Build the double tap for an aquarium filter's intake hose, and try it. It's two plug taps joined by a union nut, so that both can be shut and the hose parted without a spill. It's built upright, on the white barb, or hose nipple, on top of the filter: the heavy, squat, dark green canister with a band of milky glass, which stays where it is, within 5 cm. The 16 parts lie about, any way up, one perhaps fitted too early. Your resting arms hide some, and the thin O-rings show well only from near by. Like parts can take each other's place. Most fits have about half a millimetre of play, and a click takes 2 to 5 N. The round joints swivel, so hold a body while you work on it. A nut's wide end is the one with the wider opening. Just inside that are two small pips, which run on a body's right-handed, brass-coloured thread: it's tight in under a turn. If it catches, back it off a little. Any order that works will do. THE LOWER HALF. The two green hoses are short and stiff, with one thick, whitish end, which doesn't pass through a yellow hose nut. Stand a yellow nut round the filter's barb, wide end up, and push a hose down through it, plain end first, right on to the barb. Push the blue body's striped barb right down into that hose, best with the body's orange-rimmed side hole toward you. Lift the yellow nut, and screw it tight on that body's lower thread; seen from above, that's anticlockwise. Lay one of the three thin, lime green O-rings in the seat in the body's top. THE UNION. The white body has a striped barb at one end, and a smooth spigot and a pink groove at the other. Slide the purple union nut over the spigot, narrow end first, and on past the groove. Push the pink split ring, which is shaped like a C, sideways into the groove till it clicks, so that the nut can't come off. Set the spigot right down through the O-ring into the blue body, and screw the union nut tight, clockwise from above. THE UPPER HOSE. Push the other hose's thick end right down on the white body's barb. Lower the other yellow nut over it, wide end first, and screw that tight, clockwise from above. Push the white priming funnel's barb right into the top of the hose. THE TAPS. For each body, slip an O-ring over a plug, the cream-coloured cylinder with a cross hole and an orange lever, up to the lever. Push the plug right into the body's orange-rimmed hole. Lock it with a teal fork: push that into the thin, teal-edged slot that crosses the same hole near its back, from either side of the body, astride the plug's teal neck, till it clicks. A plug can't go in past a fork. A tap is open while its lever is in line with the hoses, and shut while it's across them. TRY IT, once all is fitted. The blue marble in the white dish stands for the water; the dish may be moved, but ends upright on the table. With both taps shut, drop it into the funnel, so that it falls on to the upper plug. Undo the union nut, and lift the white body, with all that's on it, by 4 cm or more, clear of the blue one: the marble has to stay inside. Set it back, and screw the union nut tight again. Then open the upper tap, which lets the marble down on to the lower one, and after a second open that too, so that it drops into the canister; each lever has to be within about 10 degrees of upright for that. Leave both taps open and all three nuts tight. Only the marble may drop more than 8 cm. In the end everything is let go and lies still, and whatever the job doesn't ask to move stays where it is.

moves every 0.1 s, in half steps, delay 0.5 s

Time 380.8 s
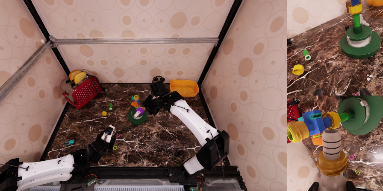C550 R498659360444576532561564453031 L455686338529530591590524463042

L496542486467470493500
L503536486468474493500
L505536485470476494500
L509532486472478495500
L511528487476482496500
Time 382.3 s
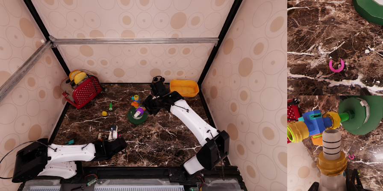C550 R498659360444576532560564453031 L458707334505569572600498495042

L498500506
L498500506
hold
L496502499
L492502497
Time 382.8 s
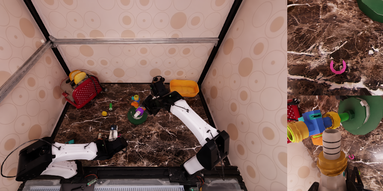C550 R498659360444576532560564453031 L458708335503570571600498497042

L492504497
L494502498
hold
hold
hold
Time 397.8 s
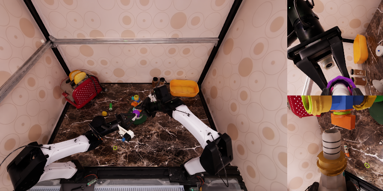C550 R491658356422558522552581474031 L489656344589498545508599488026

R497496503 L510498482500510500500
R496496505 L510498482500510500500
R496496505 L510498482500510500500
R497498503 L510498482500510500500
R496496505 L510498482500510500500
R496496505 L510498482500510500500
R497496503 L510498482500510500500
R499498502500502500490 L507498487500506500500
R501500503 L503500492497502501500
R504502499499502497490 L501500498496498501500
R507504498 L497502503495494502500
R505504498 L497502503495494502500
R504502499 L495500502495496502512
R503502499 L495500502497496501512
R503502497 L492500506497494501508
R506508489493500495490 L479500524497486501500
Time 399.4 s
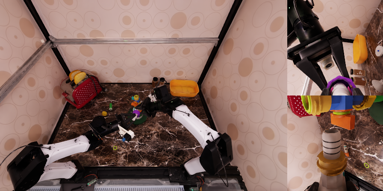C550 R492658356422558522553581475031 L490657344589499545508599487026

R507510487491500495490 L474500531497482501500
R507510487491500495490 L477498528500482500500
R506508489493500495490 L481498525500486500500
R505504493 L485500518500488500500
R502500494 L492502512500494500500
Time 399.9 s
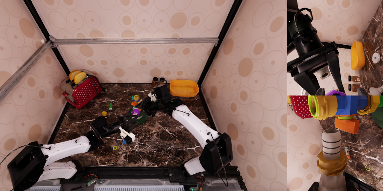C550 R491658358421556524552582477031 L493657340592500540506599485037

R501496498 L497502503
R500494500
R497492501
R497492501
R497492501
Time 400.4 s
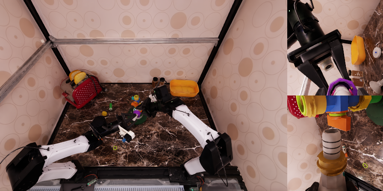C550 R492659356423559522554580473031 L490657343589500545507599485037

R497494501
R500496500
hold
hold
hold
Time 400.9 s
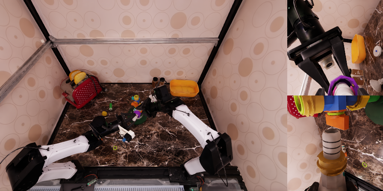C550 R492659356423560522554580473031 L490656343589500546507599485037

hold
L500504500
L500504500
hold
L500504500
R506494494497498501490
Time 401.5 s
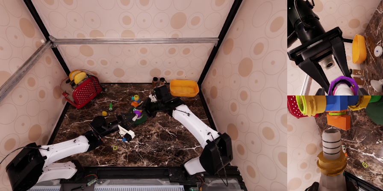C550 R492659356423559522554580473031 L490656343589500546508599486037

R514490490496496499490
R521480488496496499490
R526470486496494501490
R534464487
R538460483496496501490
R538458483 L487506493497500501500
R536456483 L476510485497502503500
R533462484497494501490 L460504482494500498526
R529468483 L453494477492498493526
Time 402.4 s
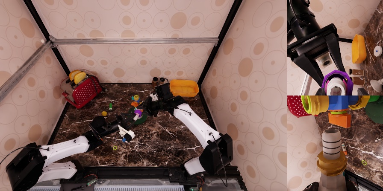C550 R494656356423560521554579473031 L490656343589500546508599486037

R524476487497496501490 L465486490490494482513
R519478494499498502490 L480484502488490475500
R511488493 L493490514483488471500
R507494492 L495490520481484468500
R503498491 L495490521478484465500
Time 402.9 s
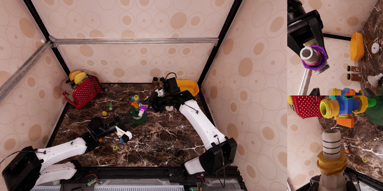C550 R501647357423560522554580473031 L485657342588500548508598485056

R503498492 L495488520477484462500
R503496492 L495490521476482460500
R503496492 L494492523475480457500
R500496494 L494494523473480455500
R499498496 L493496525472478454500
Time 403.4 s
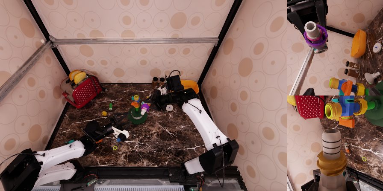C550 R504644357423559523554580474031 L481658343584494554522594476062

L491496526472478452500
L491496526470478453500
L491500526470478453500
L491500525470478453500
L495504526469478455500
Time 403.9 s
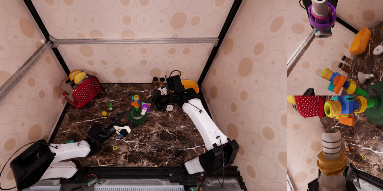C550 R504644356422559522554580474031 L481661348575489565543582463062

L496506528468476457500
L498500529471476456500
L500496530473476455500
L501496528475478457500
L502500526474480459500
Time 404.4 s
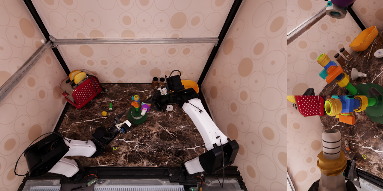C550 R504644356422559521553580474031 L480667353562489578567559455062

L503500522475482464500
L505506521475484468500
L509512518478486473500
L509516518478486478500
L509514516479488480500
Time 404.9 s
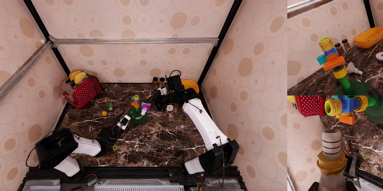C550 R504644356422559521553580474031 L480670357549492587583535456062

L510510514481490481500
L512506515484492484500
L516506516488494487500
L515506512492498493500
L517504512495498496500
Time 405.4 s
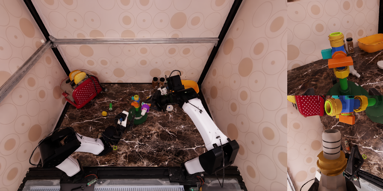C550 R504644356422559521553580474031 L479671360539495592592513462062

L514500513
L517496519
L516496516
L512498513
L509500510
